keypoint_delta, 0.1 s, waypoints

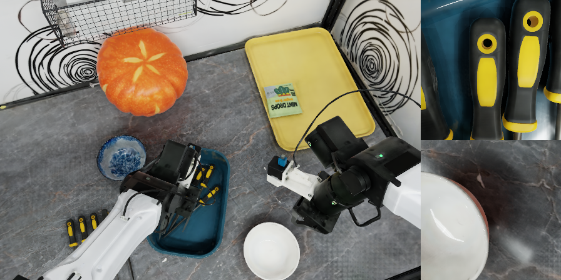R 177 633 134, -29 95 -11, 58 26 77, 25. L -71 736 204, 11 96 26, 91 0 -41, 9. Camera 754, 0 90 43, 100 0 0

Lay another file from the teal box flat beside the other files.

R501500501495498496501501502 L499504499505501500497500504
